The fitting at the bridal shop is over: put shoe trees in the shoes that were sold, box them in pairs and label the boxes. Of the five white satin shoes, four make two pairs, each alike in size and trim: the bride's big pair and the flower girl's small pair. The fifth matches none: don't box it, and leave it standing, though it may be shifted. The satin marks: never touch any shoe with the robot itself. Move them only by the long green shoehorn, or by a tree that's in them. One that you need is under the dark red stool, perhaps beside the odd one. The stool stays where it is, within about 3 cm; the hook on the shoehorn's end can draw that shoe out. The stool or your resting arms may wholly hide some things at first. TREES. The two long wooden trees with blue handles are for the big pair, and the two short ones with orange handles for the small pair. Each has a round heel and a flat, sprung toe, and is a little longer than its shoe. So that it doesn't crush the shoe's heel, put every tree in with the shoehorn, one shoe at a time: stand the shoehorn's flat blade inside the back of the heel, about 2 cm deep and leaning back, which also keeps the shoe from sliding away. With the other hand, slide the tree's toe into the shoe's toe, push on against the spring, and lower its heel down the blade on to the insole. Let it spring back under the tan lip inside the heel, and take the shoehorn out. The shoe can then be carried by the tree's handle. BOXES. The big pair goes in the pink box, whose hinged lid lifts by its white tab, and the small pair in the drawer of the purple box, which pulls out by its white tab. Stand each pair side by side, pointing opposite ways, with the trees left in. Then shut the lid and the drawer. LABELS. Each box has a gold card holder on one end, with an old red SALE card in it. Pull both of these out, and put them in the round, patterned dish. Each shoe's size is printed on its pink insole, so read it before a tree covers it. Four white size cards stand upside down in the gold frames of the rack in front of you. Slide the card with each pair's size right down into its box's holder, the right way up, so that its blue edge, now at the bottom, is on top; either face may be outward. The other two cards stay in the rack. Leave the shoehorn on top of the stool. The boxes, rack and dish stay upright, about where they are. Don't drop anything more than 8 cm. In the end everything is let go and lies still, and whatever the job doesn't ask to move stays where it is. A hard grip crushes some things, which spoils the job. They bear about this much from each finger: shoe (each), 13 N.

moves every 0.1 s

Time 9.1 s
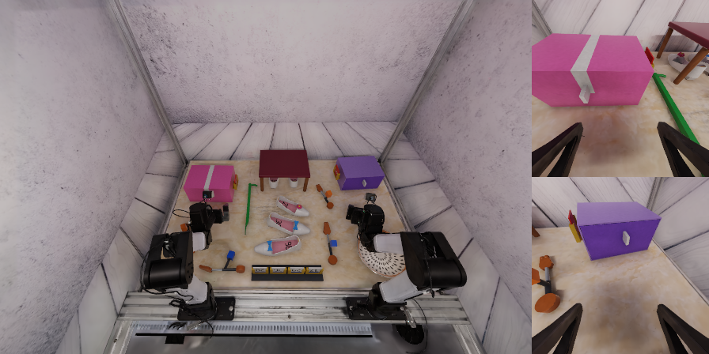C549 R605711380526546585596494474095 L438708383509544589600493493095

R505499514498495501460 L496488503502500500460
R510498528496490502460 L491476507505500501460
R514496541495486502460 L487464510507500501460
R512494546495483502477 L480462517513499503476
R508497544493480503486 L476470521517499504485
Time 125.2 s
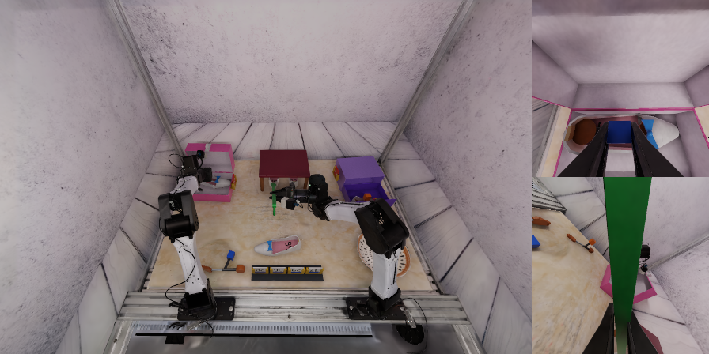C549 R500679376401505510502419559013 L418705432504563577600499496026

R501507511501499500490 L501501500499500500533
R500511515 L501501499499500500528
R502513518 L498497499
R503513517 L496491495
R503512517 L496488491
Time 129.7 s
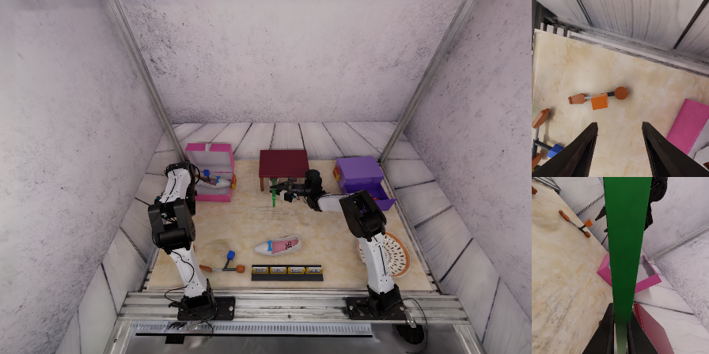C549 R500692394401506511502419559013 L410701367472595484468506595056

L500501472490486496500
L500500473490488496500
L499499475491490496500
L499499477491492497500
L500498479492494497500
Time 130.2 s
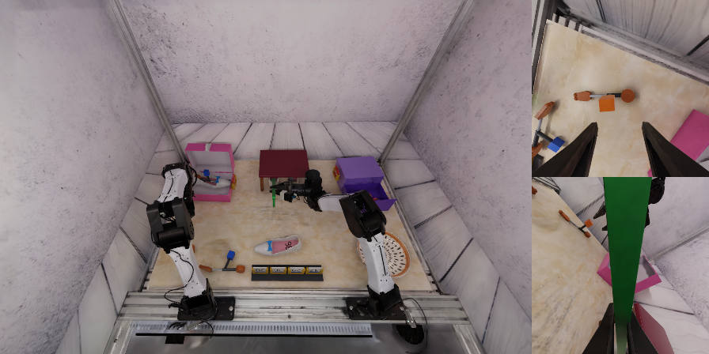C549 R500692394401506511502419559013 L409701364476595479459509591056

L501498480492496498500
L501498481492497498500
L501498481492497498500
L501498481492497498500
L501498484493498498500
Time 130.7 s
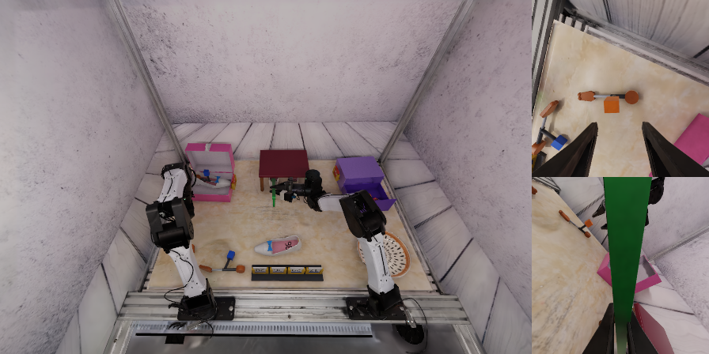C549 R500692394401506511502419559013 L409701362478595476457512589056

L501499487495499499500
L501499492497500499500
L501500496
L500500497
hold
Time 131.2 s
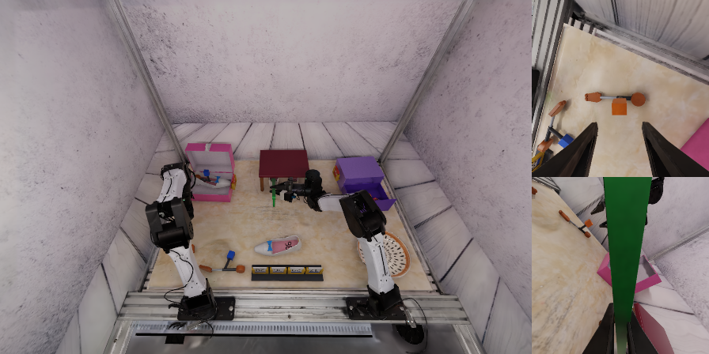C549 R500692394401506511502419559013 L409701360479594472456516588056

hold
hold
hold
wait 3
L500499502
R500497494500502504490 L498507501
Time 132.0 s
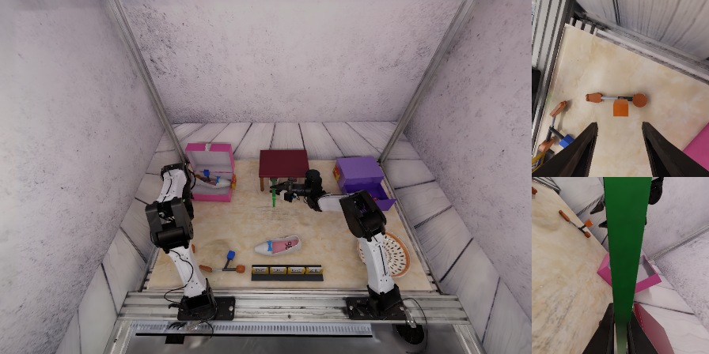C549 R500692394401505511502419559013 L409701359479594471456517588056

R500493488501505508490 L496515501503501501500
R501493485494508510490 L494521501503501501500
R501492485488509511490 L493520503505502502500
R498484488484509511490 L492516503505501502500
R498481489481508510490 L493514500504501502500
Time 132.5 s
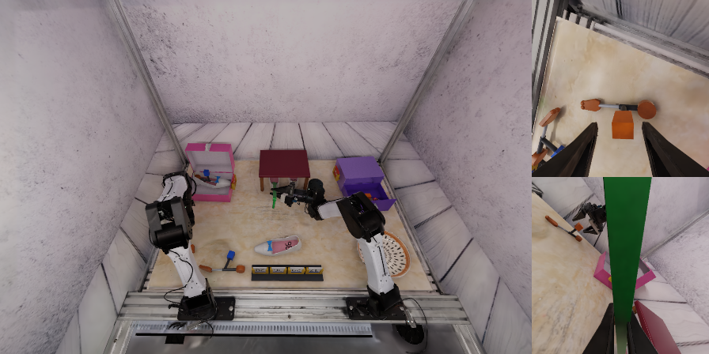C549 R501691391402496520516424563013 L409711356480593469456520588056

R500479491480508510490 L494509500503501501500
R500480492479508509490 L495505501503501501500
R500482492480508509490 L496499504504501502500
R500483493480508508490 L497497504503501502500
R500483493481508508490 L497495504503501502500
